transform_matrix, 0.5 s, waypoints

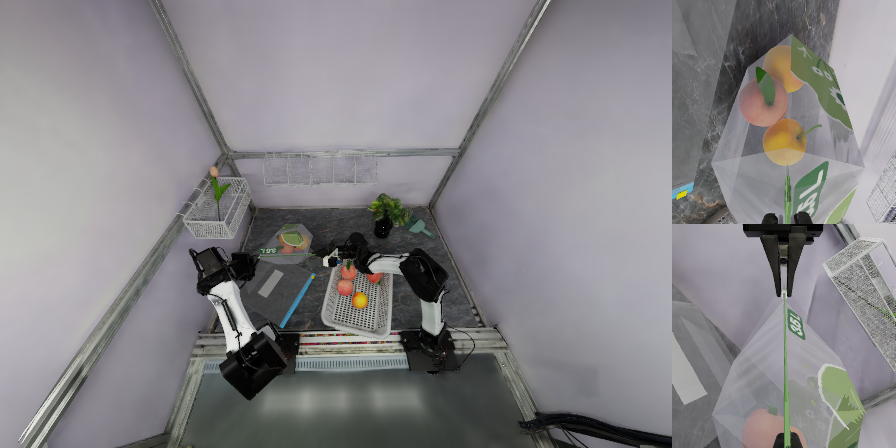R 292 142 206, -2 100 -1, 63 2 78, 2. L 266 372 220, 76 -24 -61, 63 2 78, 7. Camera -115 66 884, 64 -2 -77, -2 -100 0
right matrix: -0.779 0.626 -0.023 0.292 -0.010 0.024 1.000 0.142 0.626 0.779 -0.012 0.206; gripper: 0.002
left matrix: 0.176 0.628 0.758 0.266 0.970 0.019 -0.242 0.372 -0.166 0.778 -0.606 0.220; gripper: 0.007

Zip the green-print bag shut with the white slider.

right matrix: -0.794 0.608 -0.018 0.294 -0.003 0.025 1.000 0.136 0.608 0.794 -0.018 0.205; gripper: 0.000
left matrix: 0.175 0.604 0.777 0.272 0.972 0.020 -0.235 0.398 -0.158 0.796 -0.584 0.223; gripper: 0.000
